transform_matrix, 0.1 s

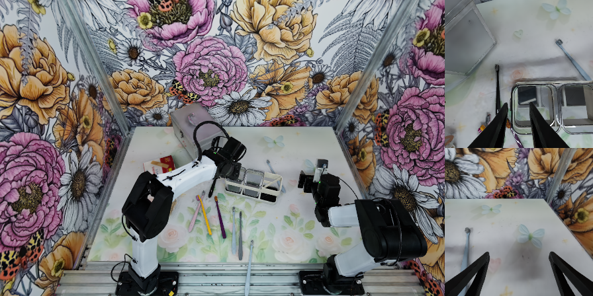R 381 -327 99, 92 -15 -36, -14 -99 7, 93. L 385 26 127, 50 -17 -85, -31 -95 1, 34. Camera -140 55 883, 65 0 -76, 0 -100 0
right matrix: 0.370 -0.139 0.919 0.381 0.014 -0.988 -0.155 -0.327 0.929 0.070 -0.364 0.099; gripper: 0.093
left matrix: 0.808 -0.305 0.503 0.385 -0.256 -0.952 -0.167 0.026 0.530 0.006 -0.848 0.127; gripper: 0.034

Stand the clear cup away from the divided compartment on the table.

left matrix: 0.807 -0.305 0.506 0.388 -0.260 -0.952 -0.160 0.032 0.531 -0.002 -0.847 0.113; gripper: 0.032
